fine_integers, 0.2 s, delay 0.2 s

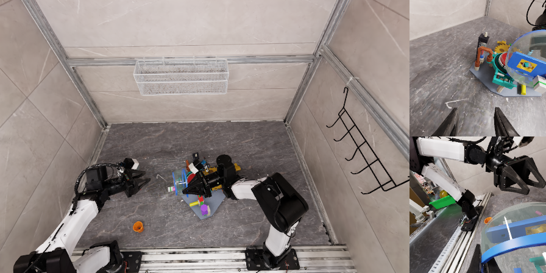R 214 26 178, -35 93 -4, 86 31 -40, 5. L 284 203 165, 53 -75 -40, -78 -61 12, 39. Camera -104 -50 896, 64 0 -77, -2 -100 -1
21450,2597,17834,-11909,-11333,-6151,453,28441,20271,16460,20492,-9063,12535,3917

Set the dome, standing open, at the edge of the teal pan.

21447,2600,18244,-11779,-11410,-6302,0,28273,21979,13627,20684,-10404,12996,3979
